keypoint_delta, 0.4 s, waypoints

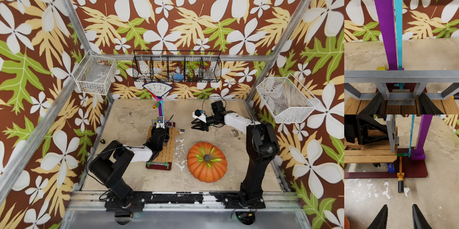R 136 754 517, -84 54 8, 11 1 99, 34. L -62 749 508, 8 34 94, 100 0 -8, 48. Camera 881, 0 78 63, 100 0 0

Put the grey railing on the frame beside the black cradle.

R500500499500500498501499506 L498507501459501502545501495
